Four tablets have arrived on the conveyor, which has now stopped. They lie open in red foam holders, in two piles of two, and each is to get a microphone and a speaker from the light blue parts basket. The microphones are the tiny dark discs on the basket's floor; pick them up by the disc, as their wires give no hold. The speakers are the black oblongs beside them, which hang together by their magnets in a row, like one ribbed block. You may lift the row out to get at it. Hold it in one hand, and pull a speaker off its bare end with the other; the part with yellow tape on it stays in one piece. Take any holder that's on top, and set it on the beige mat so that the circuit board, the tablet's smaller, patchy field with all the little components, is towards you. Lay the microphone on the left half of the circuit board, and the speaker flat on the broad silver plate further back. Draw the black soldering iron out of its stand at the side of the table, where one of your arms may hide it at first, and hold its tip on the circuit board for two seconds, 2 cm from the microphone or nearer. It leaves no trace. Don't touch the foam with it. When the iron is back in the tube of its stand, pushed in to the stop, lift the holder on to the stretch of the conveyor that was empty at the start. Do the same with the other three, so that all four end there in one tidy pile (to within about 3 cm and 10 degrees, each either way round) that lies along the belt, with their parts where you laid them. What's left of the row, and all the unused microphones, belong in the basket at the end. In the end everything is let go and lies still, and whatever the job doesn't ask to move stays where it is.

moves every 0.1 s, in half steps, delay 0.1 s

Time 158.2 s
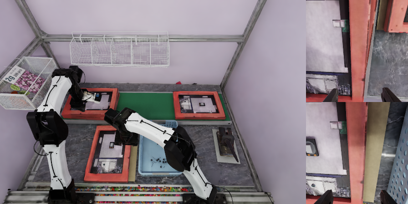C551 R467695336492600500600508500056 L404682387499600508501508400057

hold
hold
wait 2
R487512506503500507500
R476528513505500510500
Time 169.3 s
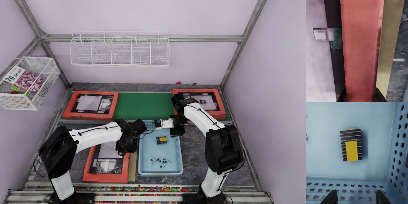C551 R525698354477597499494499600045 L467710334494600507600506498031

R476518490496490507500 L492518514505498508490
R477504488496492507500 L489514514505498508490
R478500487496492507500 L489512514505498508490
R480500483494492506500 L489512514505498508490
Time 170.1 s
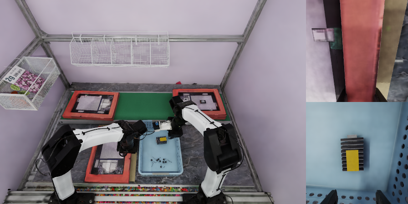C551 R521700354473596498490499599045 L467713335493599508600507499031

R500502493 L491500507504500505490
L493496503
L493496503
L495498501
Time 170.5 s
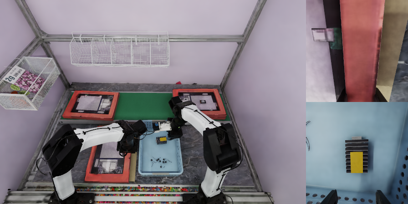C551 R521701352474596496489501599045 L467713336492599509600508499031

L497498498
L497498498
R501498503 L498498496
R501498503 L498498496
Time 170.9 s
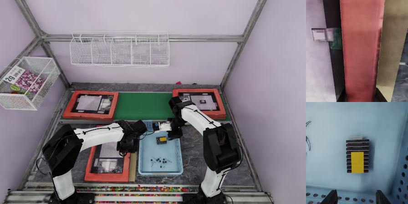C551 R521701352474596496489501599045 L466713336491599510600509499031

R501498503 L498498496
R501498503 L498498496
L498498496
R501498503 L499498497
L499498497
hold
R501498503
L502496501
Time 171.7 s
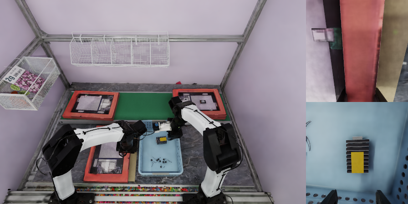C551 R521701352474596496489501599045 L466713336490599509600510499031

L503496502
L503496502
R488504509503502502506 L503496502
R477512514506504501506 L503498502
R457534514508502502500 L503496502
R444554511508500502500 L503498502
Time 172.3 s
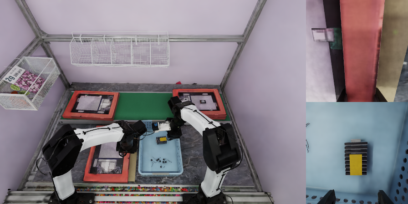C551 R518701353473596498488499599051 L466713336490599509600510499031

R461568502503500502500 L503498502
R485570498500502500500 L502498504
R502558497497504498500 L502498504
R506548494497504498500 L503498502
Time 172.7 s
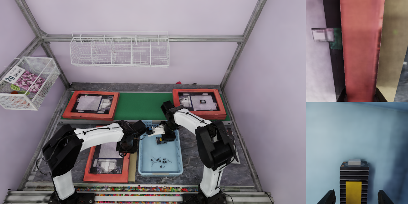C551 R513711352473596497486499599051 L466713336490599509600510499031

R506534494 L503498502
R509524493 L503498502
R507516497 L502498501
R507514497 L503498502
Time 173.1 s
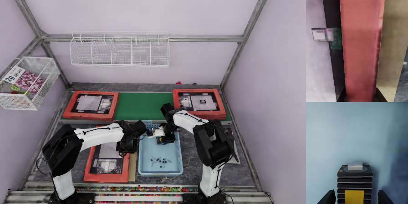C551 R513713352473596497486499599051 L466713336490599509600510499031

R508514495 L503498502
R508514495
R506512494
R504506498
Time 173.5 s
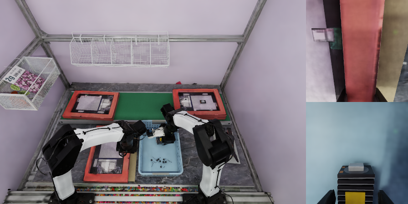C551 R514714352473596496487500599051 L466713336490599509600510499031

R503504499
hold
hold
hold
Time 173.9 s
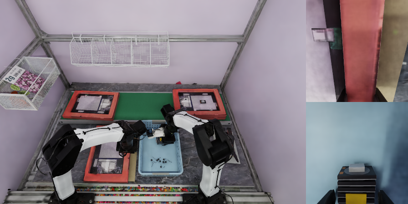C551 R514715352473596496487500599051 L466713336490599509600510499031

hold
R503500499498500499474 L501498498498500499515
R503500499498500499474 L502498497497500498515
R500500500500500500486 L499492490494500499514
R500500500500500500490 L500492484489498498500
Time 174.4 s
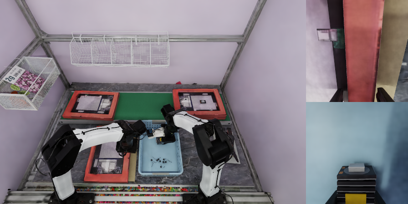C551 R514715352473596496487500599036 L466712336490599510600510499044

R500500500500500500490 L505468484489498496500
R500500500500500500490 L512440488492498490500
R503484490497494498490 L542414500504496465500
R505468480494490499490 L569400506515492444500
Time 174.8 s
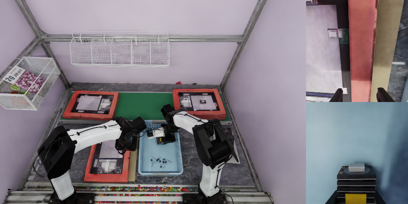C551 R514715351473596496487501599036 L467701337495599513600505500045

R495420469503468507490 L587404506526488413500
R482374468516450516490 L604410509534486392500
R467336466527434528490 L598418500539486381500
R457320463531426535490 L599408501543486374500
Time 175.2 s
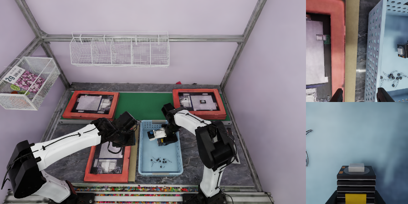C551 R515704348473596494472498596036 L473685337533588533593464504045

R453340458526428534490 L596404504545486371500
R455366454520432528490 L594394503546488369500
R463402468514450523490 L582384495549490368500
R467422480513466517490 L568368487552490366500
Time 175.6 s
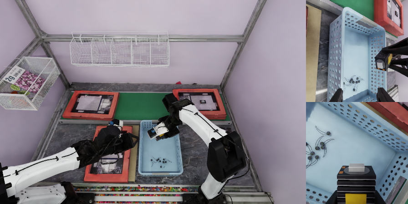C551 R510686346463593496448483584036 L480678335563558552567426501045

R475442487510480515490 L568394485546492381500
R479456488507488511490 L568420485540494394500
R484464488505490510490 L565474497525496431500
R483466490505492510490 L559520507512498465500
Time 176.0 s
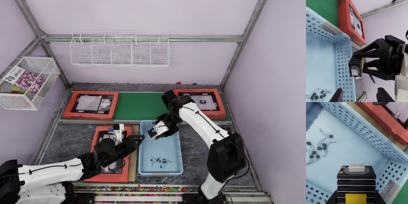C551 R508681345462592495442480579036 L489673334576522561536407490045

R484466492507492511490 L536510505506500478500
R484466492507492511490 L517478503508502479500
R485468493505494510490 L513462498511504478500
R491476495505496508490 L512474496508506484500
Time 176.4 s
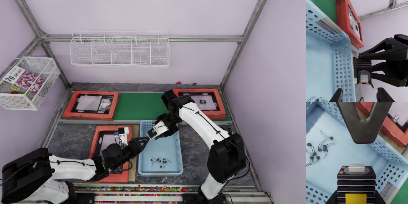C551 R507679344459591496441477577036 L493677336575516565530405489045

R495488497 L513484494505508487500
L514490492503508490500
L512494491502508492500
R500504500 L510494492501508494500
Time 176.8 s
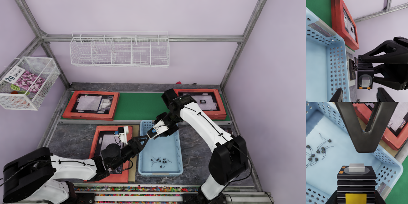C551 R506677344457590496440475576036 L494676336575513565527404488045

R502504501 L506494494501506494500
R502504501 L503498495
R502504501 L500502496
R502504501 L499506497
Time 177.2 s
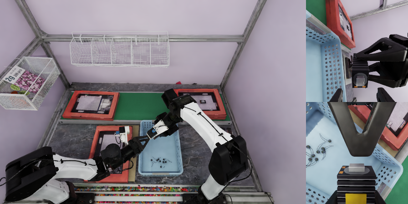C551 R506677344457590496440475576036 L495674335577509563523404486045

R502504501 L496508500
R502504501 L496508500
L497506501
hold
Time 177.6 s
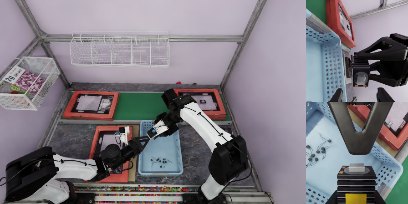C551 R506677344457590496440475576036 L495675335577510563523404486045

hold
hold
hold
hold
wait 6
